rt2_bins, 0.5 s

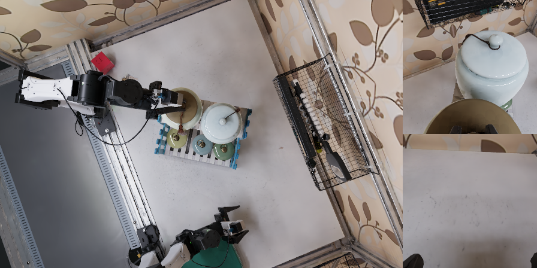R 371 -302 85, 92 -7 -39, -5 -100 7, 90. L 319 142 420, 78 -40 -47, -46 -89 0, 18. Camera 326 3 1296, 2 5 -100, 93 -36 0

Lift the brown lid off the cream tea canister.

0 128 128 128 128 128 128 0 128 128 132 127 126 128 129
